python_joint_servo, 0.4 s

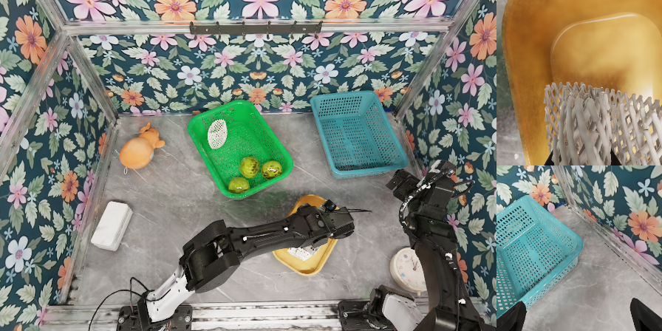R joints -19 59 37 -8 3 20, 321 -427 195, 78 -34 -52, -52 -81 -25, 94. L joints -69 126 107 -58 -18 -24, 219 -114 79, 35 -2 -94, -66 -72 -23, 29. Camera -87 50 965, 53 -1 -85, -2 -100 0
right.servo_j([-0.337, 1.023, 0.651, -0.142, 0.053, 0.357])
right.gripper.move(0.094)
left.servo_j([-1.200, 2.196, 1.871, -1.019, -0.323, -0.420])
left.gripper.move(0.029)

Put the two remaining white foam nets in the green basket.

left.servo_j([-1.206, 2.155, 1.896, -1.063, -0.331, -0.442])
left.gripper.move(0.028)
